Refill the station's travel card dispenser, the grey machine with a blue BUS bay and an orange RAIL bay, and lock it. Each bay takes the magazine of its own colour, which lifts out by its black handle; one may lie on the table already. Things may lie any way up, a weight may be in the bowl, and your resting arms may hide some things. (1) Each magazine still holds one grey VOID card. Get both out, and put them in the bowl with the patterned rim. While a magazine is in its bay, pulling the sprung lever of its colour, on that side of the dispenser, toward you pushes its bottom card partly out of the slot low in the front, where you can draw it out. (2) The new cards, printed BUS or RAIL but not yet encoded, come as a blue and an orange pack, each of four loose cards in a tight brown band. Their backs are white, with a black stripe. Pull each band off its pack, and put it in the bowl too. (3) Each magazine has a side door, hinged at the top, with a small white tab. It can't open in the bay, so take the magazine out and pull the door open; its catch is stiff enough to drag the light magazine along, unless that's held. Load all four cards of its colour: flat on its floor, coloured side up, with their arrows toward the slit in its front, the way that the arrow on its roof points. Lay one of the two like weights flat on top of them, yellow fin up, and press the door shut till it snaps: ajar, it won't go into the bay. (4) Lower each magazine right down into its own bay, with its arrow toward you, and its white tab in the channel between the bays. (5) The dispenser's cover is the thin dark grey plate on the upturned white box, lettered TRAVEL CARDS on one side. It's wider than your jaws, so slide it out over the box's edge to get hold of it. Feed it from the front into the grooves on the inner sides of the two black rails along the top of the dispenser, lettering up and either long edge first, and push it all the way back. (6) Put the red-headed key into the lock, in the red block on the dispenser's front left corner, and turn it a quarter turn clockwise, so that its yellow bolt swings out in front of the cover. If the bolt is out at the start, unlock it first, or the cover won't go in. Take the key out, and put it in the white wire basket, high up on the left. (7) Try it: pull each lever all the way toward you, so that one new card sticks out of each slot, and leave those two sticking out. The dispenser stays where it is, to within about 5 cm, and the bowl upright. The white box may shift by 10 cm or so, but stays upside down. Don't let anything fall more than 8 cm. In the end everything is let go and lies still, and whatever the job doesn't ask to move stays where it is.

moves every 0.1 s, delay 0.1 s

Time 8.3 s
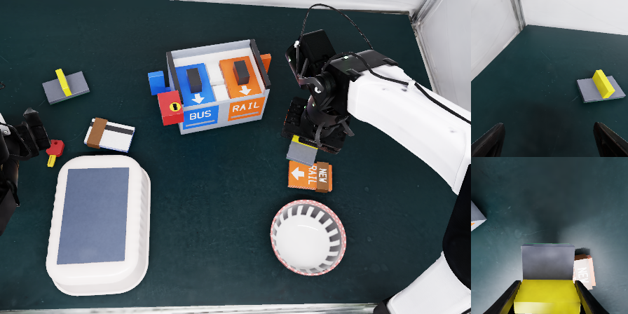C564 R550662339508598519594499465052 L409660342468542585594503534090

R514509540507510498490
R513509535506509498490
R511506530506507498490
R508501526506506498490
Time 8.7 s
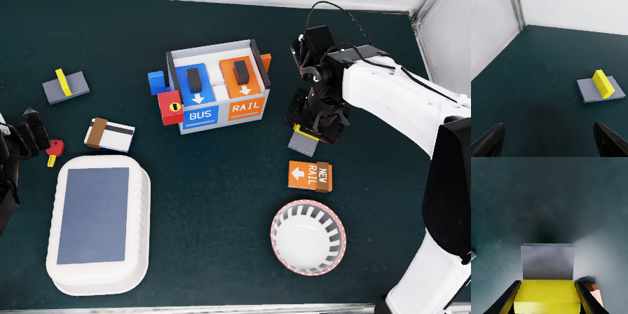C564 R554669347510598518590499457052 L409660342468542585594503534090

R506501521506504498490
R504502517506504498490
R503502515506503498490
R504502512504503497490
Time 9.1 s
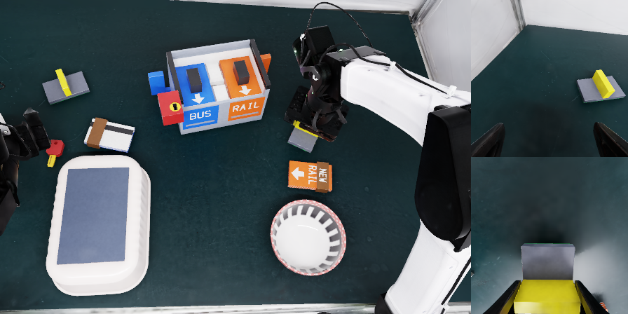C564 R554671350509597521590501456052 L409660342468542585594503534090

R505503508503503497490
R505505505502503497490
R505506505502503497490
R505507504502503497490
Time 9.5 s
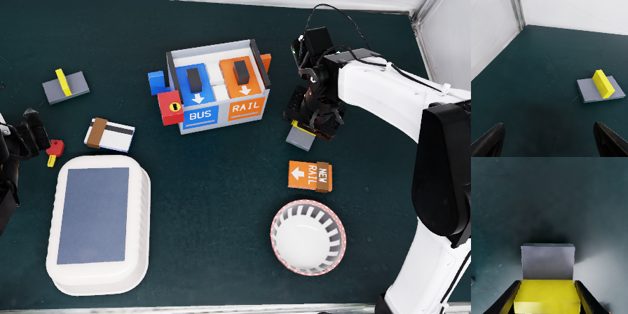C564 R553673351509597522590501456052 L409660342468542585594503534090

R505506504502503497490
R505502504502502497490
R505500504502502497490
R505500503502502497490
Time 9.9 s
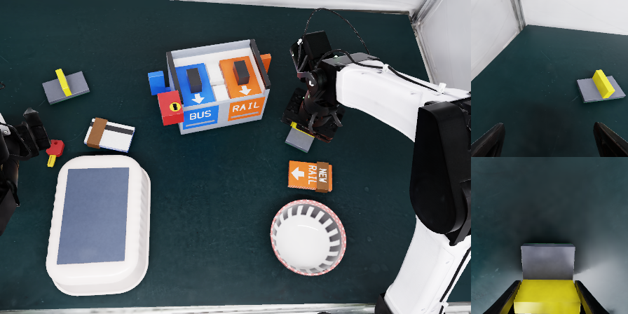C564 R554675352509597522590502456052 L409660342468542585594503534090

R505500503501502497490
R505500503501502497490
R505500502501502497490
R504500502501502497519
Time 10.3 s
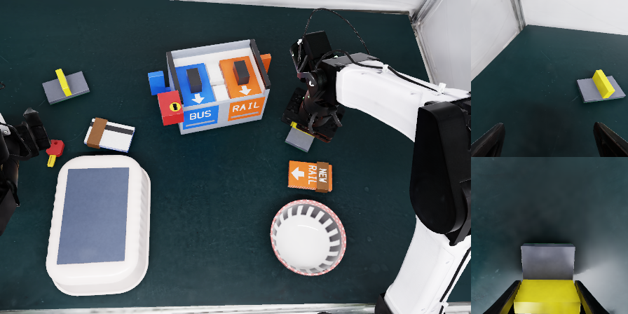C564 R554675352510597523589501455052 L409660342468542585594503534090

R503500502501502498519
R502500501500501499518
hold
hold
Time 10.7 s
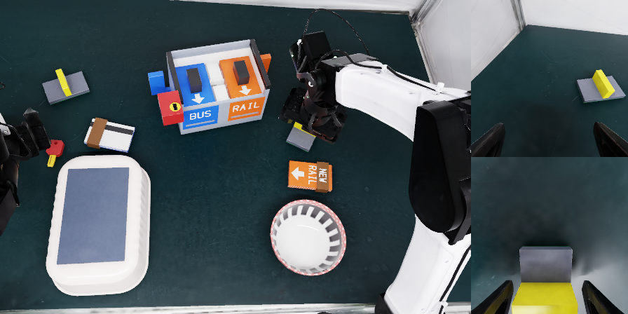C564 R555675353513596524589499454070 L409660342468542585594503534090

R498499500
R498499500
R498499500
R498498500
R498498500
R498499500
R499500499
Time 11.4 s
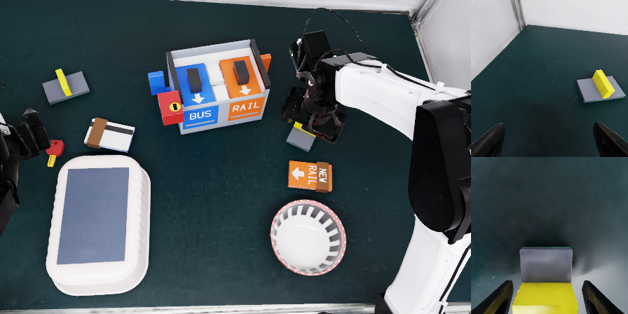C564 R555675353513596523589499454070 L409660342468542585594503534090

hold
R497492497 L510499510499505500500
R496485495 L519499520499510500500
R495477494 L531498533498517500500
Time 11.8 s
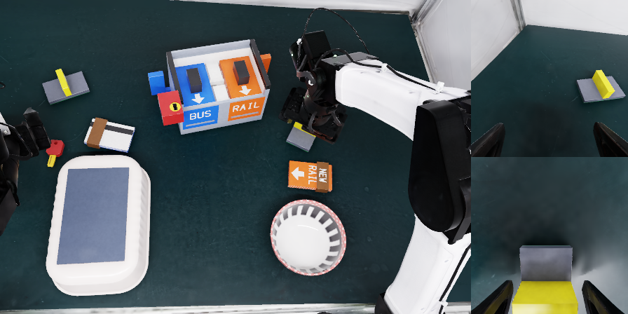C564 R555675352513597522589499454070 L410659344470542585595503532090

R494471494 L541499540497522500500
R493465498504497501500 L543500538496523500500
R491462502506494501500 L542502532496522501500
R489463509508489502500 L544504530495523501460
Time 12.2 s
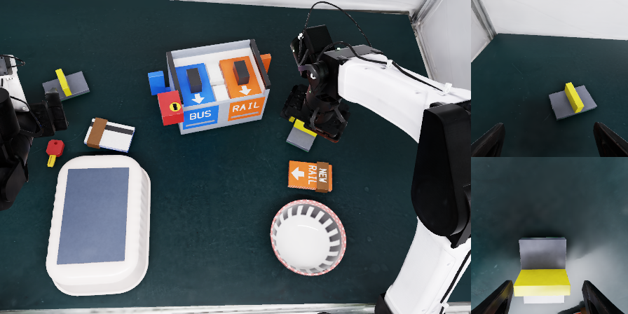C564 R555669351513597521588499453070 L421657357487542590599502513090

R487465514509484502500 L548505530495525501460
R486467519510481502500 L552504531496527501460
R486467522511478502500 L555504529496528501460
R485466525513477502460 L553505524497526501460
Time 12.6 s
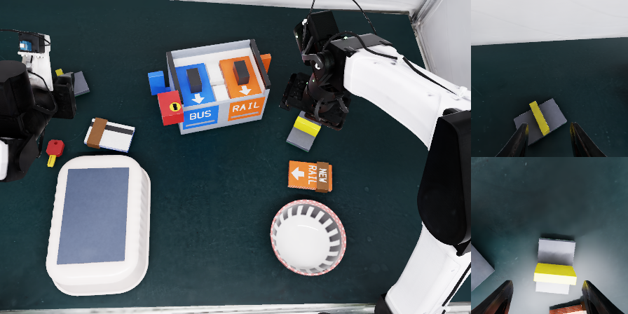C564 R551663356506596528595503469061 L436657369512544589599501486013

R485465528515476503460 L551506520497525501478
R482463534518472504460 L549506517497525501500
R480460541520467505469 L549506516498525500500
R477461546523464506478 L552505515498526500500
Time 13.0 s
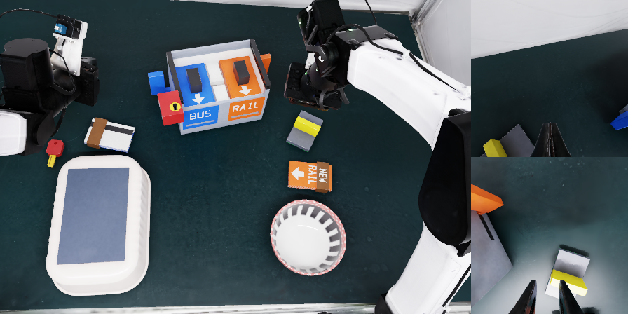C564 R548659362496593536599508489002 L448657376529545585594501467000

R474464548524462506500 L555505513499528500500
R472473547524460506500 L557506510499528500500
R470482547523460505500 L556506507500529499500
R469491547523459505500 L548507502499525499500
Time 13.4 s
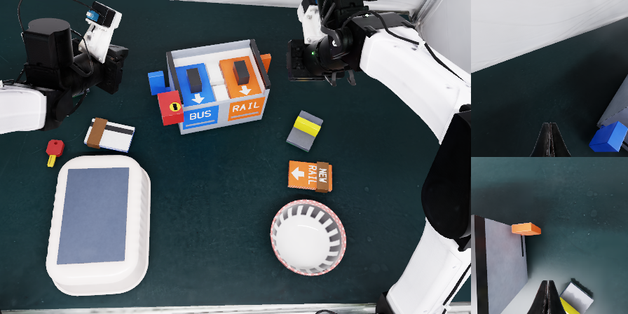C564 R542651375476585548596513524000 L463657382550543575583501445000

R468495546524459506500 L541507499499522499500
R466497546525459506500 L527506496499515500500
R465497545526460507500 L516506496499510500500
R465498543526462507500 L509506496498506500500
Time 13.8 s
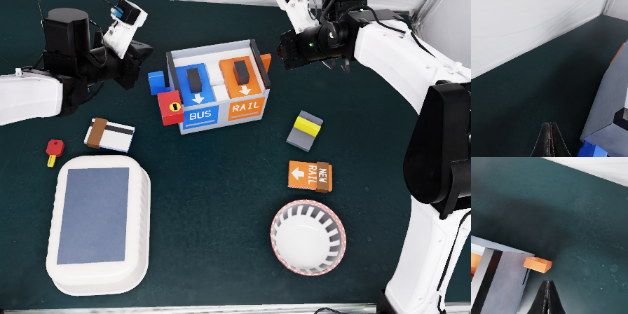C564 R534656390451573548578512561000 L472657382562542567573500432000

R467499539525463507500 L506505498498504500500
R471499532523468506500 L505505499499503500500
R474500526520471506500 L505505500499503500500
R480496514515479505500 L504505500
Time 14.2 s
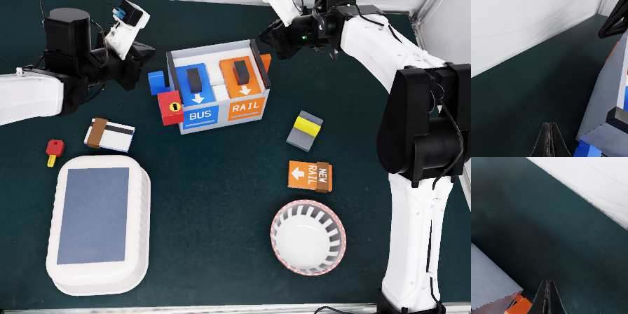C564 R528659400436564544560505580000 L473658382563542565572499431000

R486493506511486504500 L503503500
R491492498506491503500 L502501499
R493492499505494502500
R495492500504496502500
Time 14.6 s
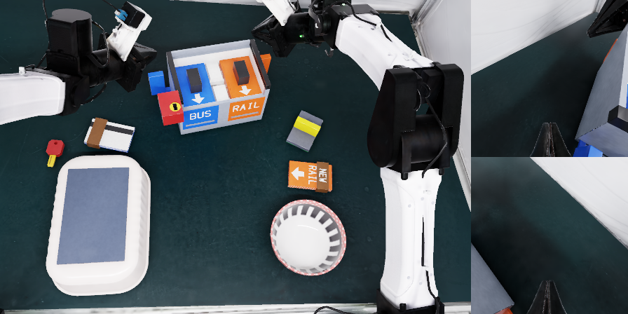C564 R525660401431560541552501585000 L473659382564543564571499430000

R495493500504496502500
R496493501504497502500
R497494501503498501500
R498495502
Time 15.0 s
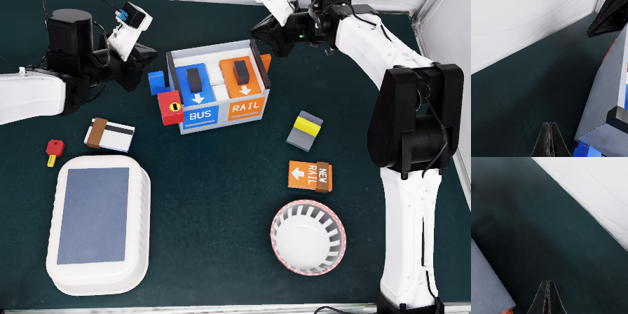C564 R524659401429558540550500587000 L473659382564543564571499429000

R499497501
R500497501
R500498501
R500498501
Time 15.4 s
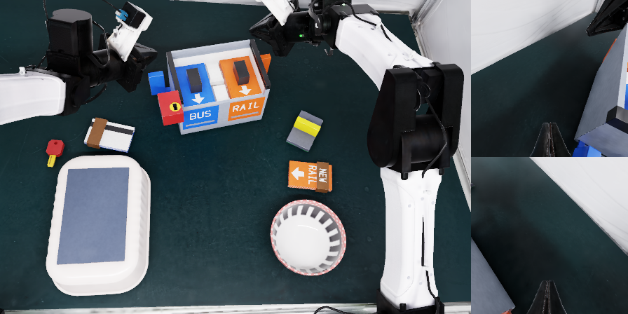C564 R524658401429557541549500587000 L473659382564543564571499429000

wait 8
R500510499 L500510500
R500520498 L500521499
R500527498 L501525492
R501534496 L503527483
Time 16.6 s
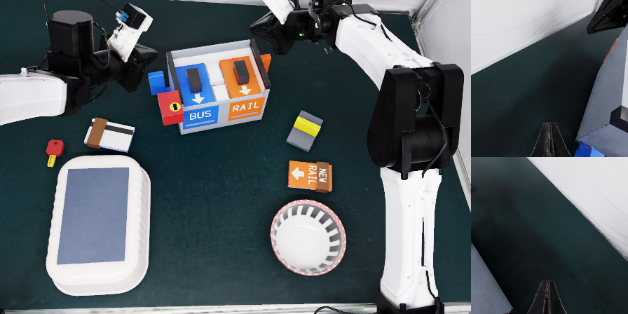C564 R524659401429557542549498587000 L474661382564542564571499429000

R501528497 L505519474
R501523498 L506508473
R501520498 L505499480
R501519497 L506499477
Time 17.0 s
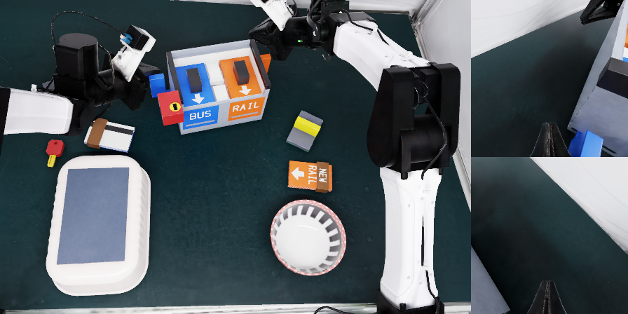C564 R524661402429556542549497587000 L475667376564542565571501430000

R501520496497501500500 L507499476
R501521496496501500500 L507499474
R501518496496501500500 L507500475497501500500
R501511498 L506501477497501500500
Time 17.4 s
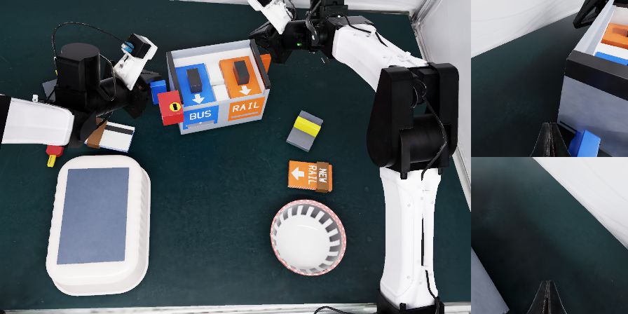C564 R524665401429557541549499587000 L476666372563541566572502431000

R500504499 L506502479496501500500
L507503479496502499500
L507503478496502499500
L507503477496502499500
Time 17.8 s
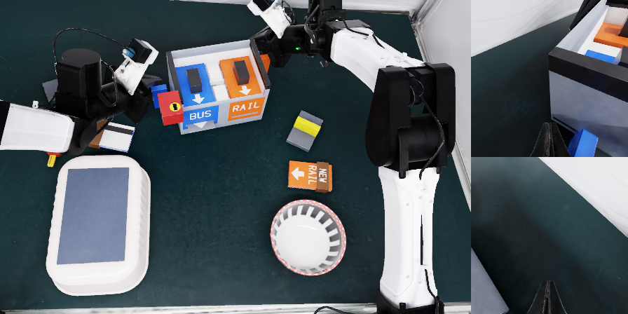C564 R524666400429557541550500587000 L476665370562541567573503431000

L507503479496502499500
L506503482495502500500
L506503484495503500500
L506503484495503499500
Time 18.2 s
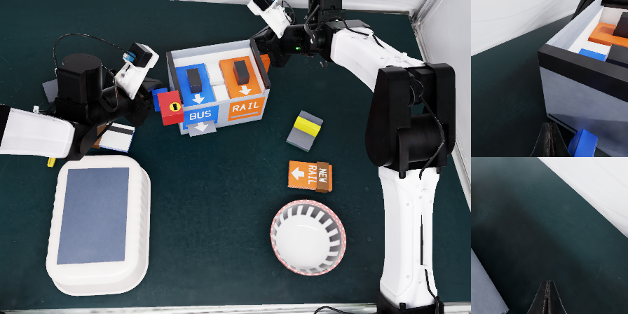C564 R524666400429557541550500587000 L476665368562541568573503432000

L506503484495503499500
L506503485495503499500
L506504486495503500500
L507506488496503500500
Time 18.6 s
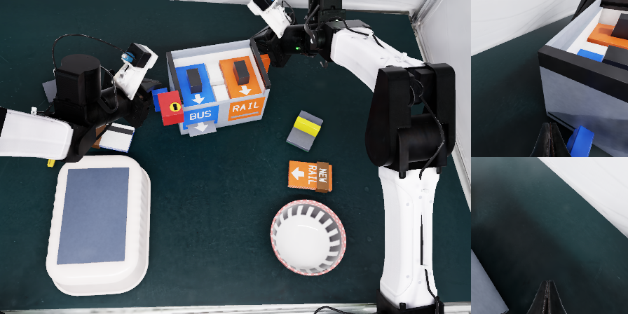C564 R524666401429557541550500587000 L476665367561541568574502432000

L507506489496504500500
L507506491497504499500
L507506492497504499500
L507506492497504499500
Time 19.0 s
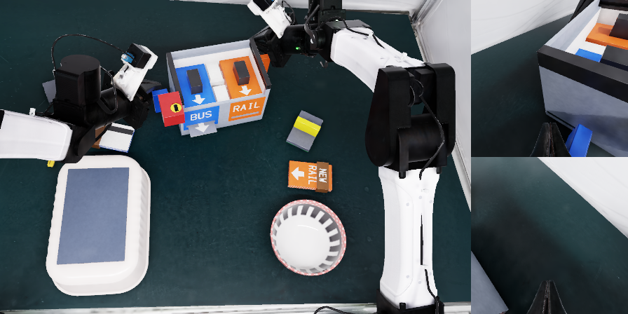C564 R524666401429557541550500587000 L476665366561541568574502432000

R502499491 L503506505497503500500
R505500482 L498506517497503500500
R506496475 L495505530497503500500
R504483477504499500500 L493504539500503499500
R499475485506498501500 L493503534
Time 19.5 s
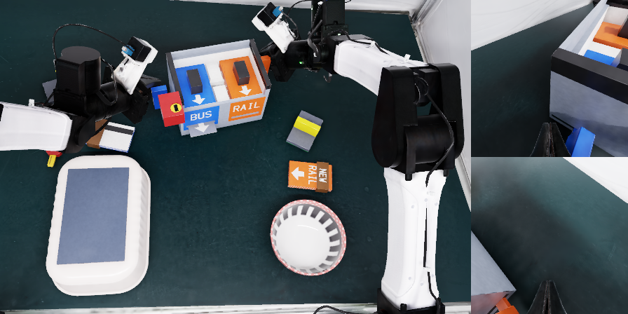C564 R528672394431560540552503585000 L476665372562544564572498431000

R499478485505497501500 L492496528
R498482484504497501500 L491490524
R498484481503497501500 L490486524503500500500
R497484483502497501500 L490485525505499500500
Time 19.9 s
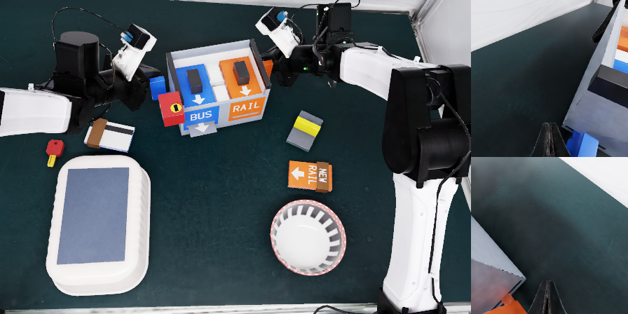C564 R530670390431559543553500585000 L475665376564545562571496430000

R497485485501496502500 L490485521505499500500
R496486486501496502500 L490486518505499501500
R496487485501496502500 L490485517505499500500
R496487484500496502500 L490482517506498500500
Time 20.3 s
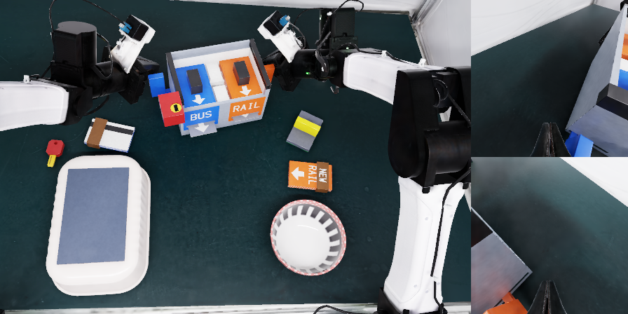C564 R530670388432559544553499585000 L474663377564547561571495429000

R496487484500496502500 L489479517507498500500
R496488485500496502500 L489477517508498500500
R495488487500496502500 L489477517508498500500
R494488489500496502500 L489478518508498500500
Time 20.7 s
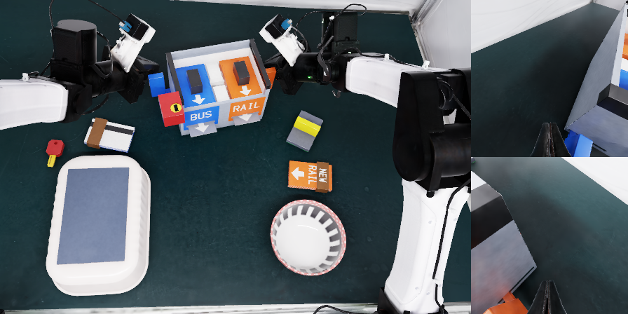C564 R531669386432558544553498585000 L474663377565547560570494429000

R494489490500496502500 L489477518509498500500
R494489490499496502500 L489477518509497500500
R494489490499496502500 L489477518509497500500
R494490491499496502500 L491479516509497500500
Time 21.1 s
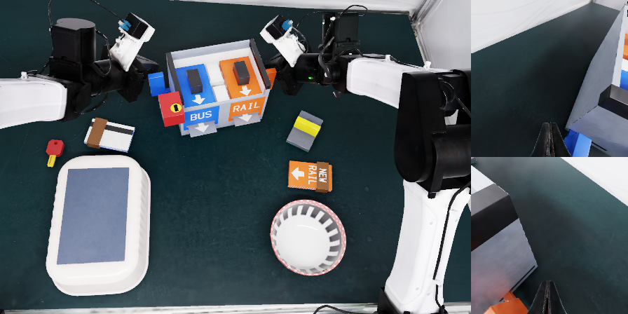C564 R531668386432558544553498585000 L474662378565547559569494428000

R493492492499496502500 L492483514508497500500
R492494493499496502500 L492487511506497501500
R492496495499497502500 L492491509504497501500
R492496496499497503500 L494495506503497501500
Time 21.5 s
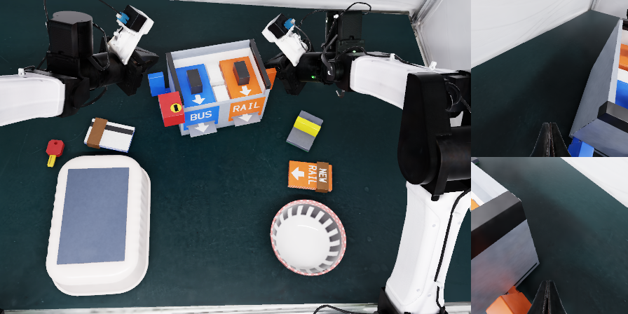C564 R532667385432559544553498585000 L473658380565543562570498428000

R492496496500497503500 L497498503
R492496496500497503500 L499501501
R492496496500497503500 L499503500
R492496497500497503500 L500504499
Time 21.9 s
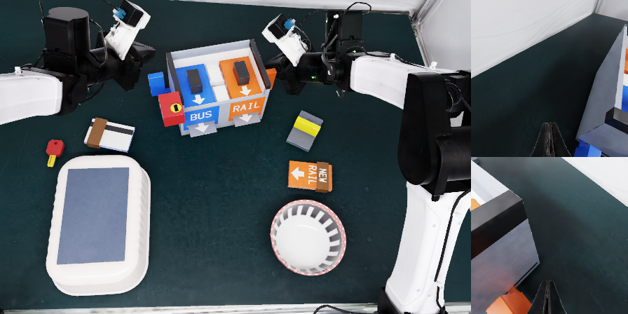C564 R532667385432559544553498585000 L472657382564542565571500430000

R492496497500497503500 L501504498
R492496497500497503500 L501504498
R492496497500497503500 L501503498
R492496497500497503500 L500503498
R492496497500497503500 L500503498
R492496497500497503500 L501503498
R492496497500497503500 L501503498
R492496497500497503500 L500503498
R492496497500497503500 L499503498
R492496497500497503500 L500503499
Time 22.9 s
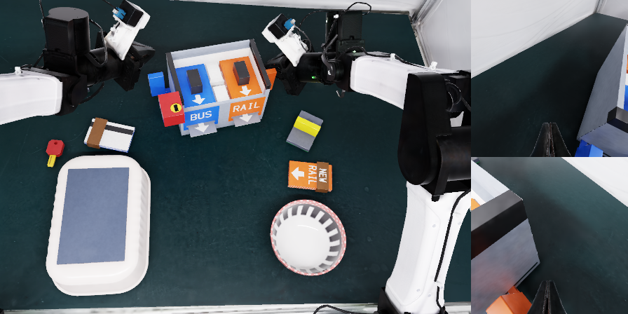C564 R532667384432559544553498585000 L472657382563543565571500430000

R492496497500497503500
R492496497500497503500
R492496497500497503500
R489496506500497503500 L496496492498499499540
R486496516500497503500 L493491485498497499540
R483495525500497503500 L489483474497494499540
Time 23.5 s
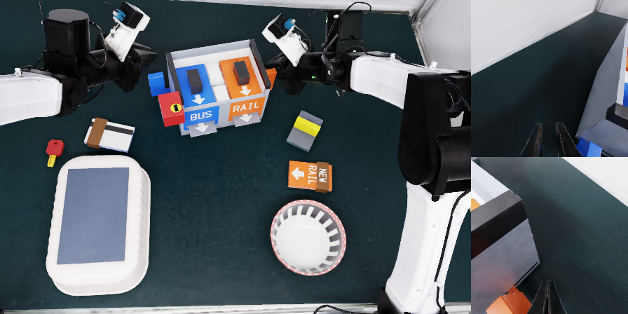C564 R532666385431559543552498585000 L472658379563544564572499430039

R481501531500497502500 L487474470497492499529
R482513530497498501500 L485469463497488499522
R486522530495500500500 L483471458495486499508
R498517529496503498500 L483479457493484499500
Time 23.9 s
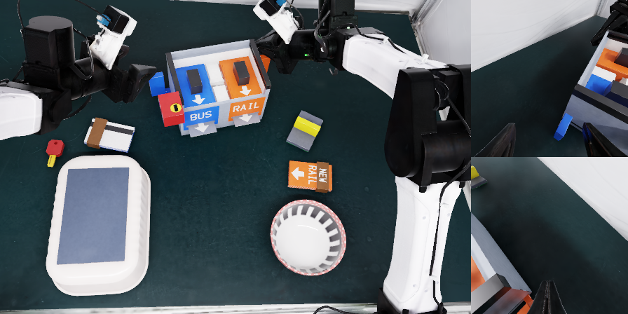C564 R522660393425554538545499589000 L467648367557544569578498437067

R511508529497506496500 L486485460493484499500
R517497522498508496500 L486491456491481499500
R520488518499510496500 L486495450490478499500
R525489504498517495500 L489498450489476499500
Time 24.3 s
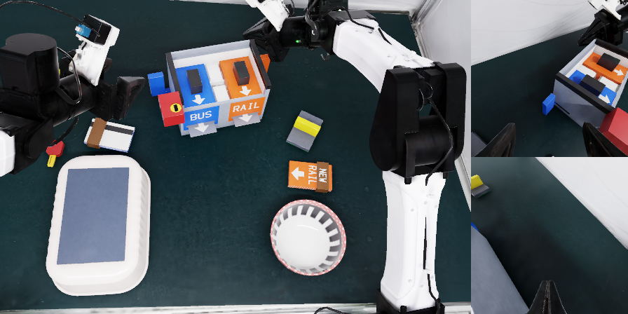C564 R520657396425555536544502590000 L465640352547546575586494449067

R529484494498523494500 L491500455490475499500
R534477487501529493500 L497513455488469499500
R534470491507533493500 L502526451486463500500
R535479487509536493500 L510536459486462502500
